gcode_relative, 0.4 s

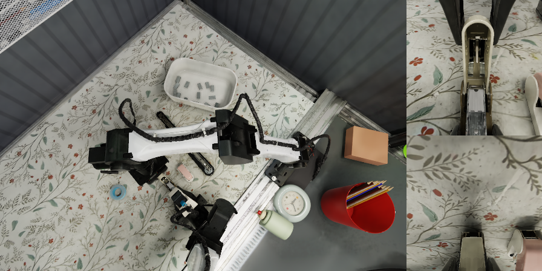R 290 26 62, -25 2 -97, -8 -100 0, 22. L 215 33 12, 91 -7 -40, -8 -100 -1, 27. Camera 139 -8 760, 18 -21 -96, -76 -65 0

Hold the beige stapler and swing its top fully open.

T1 G91 G1 X-2.5 Y-1.3 Z0.1 A-0.4 B0.6 C0.0 S19.9
T2 G91 G1 X0.5 Y-0.3 Z0.1 A-0.1 B-0.2 C-0.1 S20.3
